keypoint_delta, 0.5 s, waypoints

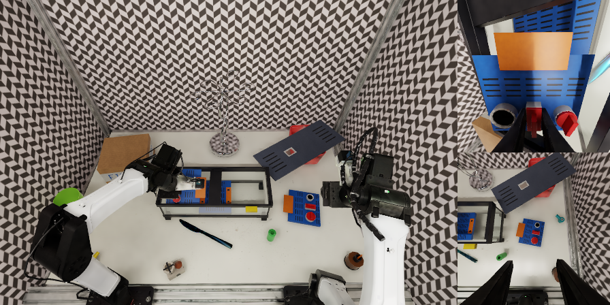R 307 620 355, -1 82 58, 100 0 1, 65. L -188 759 457, 13 91 39, -2 39 -92, 20. Camera 889, 0 78 63, 100 1 0

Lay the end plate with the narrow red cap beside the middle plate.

R500500500496500500505500500 L502518517506501482505522448
